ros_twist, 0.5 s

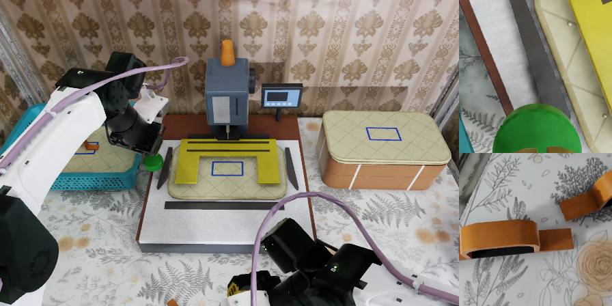R 151 -13 92, -21 62 -75, 93 37 4, 92. L 490 190 168, 34 -13 -93, -35 -94 1, 0. Camera 8 -4 704, 66 3 -75, 2 -100 -2

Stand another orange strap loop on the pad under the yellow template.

right_twist: {linear: {x: -0.001, y: 0.001, z: -0.001}, angular: {x: -0.01, y: 0.00, z: 0.00}}
right_gripper: {position: 0.093}
left_twist: {linear: {x: 0.000, y: 0.000, z: 0.000}, angular: {x: 0.00, y: 0.00, z: 0.00}}
left_gripper: {position: 0.000}
